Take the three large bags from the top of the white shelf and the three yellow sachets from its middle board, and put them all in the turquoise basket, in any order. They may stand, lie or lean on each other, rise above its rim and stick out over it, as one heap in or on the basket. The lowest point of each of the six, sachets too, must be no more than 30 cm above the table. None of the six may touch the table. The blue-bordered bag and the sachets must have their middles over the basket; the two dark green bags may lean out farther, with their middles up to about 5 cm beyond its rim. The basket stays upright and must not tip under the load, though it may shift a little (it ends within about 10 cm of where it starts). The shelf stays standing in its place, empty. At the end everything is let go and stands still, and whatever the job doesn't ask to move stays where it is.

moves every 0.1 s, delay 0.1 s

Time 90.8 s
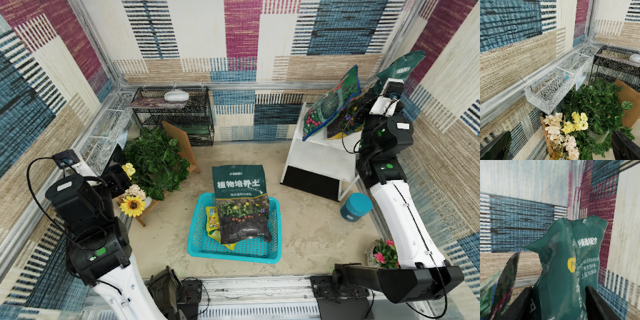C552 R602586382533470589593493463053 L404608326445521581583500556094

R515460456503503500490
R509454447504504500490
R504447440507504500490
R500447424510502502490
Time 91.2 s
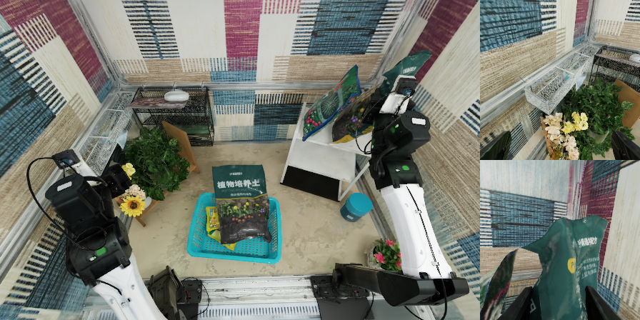C552 R604583376532477592593490465053 L404608326445521581583500556094

R498448410514501505490
R497458395516497509490
R499466387517494513490
R499482398515491514490
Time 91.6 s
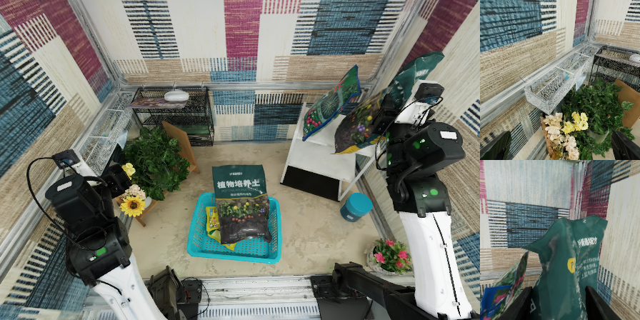C552 R599574352525474593596497473053 L404608326445521581583500556094

R495499418511487514490
R481516449506479514490
R468526470502471514490
R450532494499462515490
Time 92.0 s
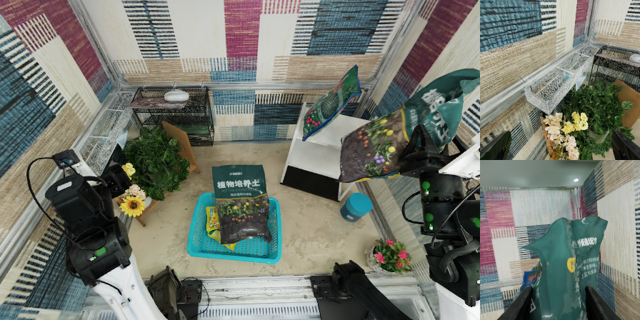C552 R595576325510466594599512494053 L404608326445521581583500556094

R441531501499457517490
R435524505500455520490
R434515505501456524490
R434507508501458527490
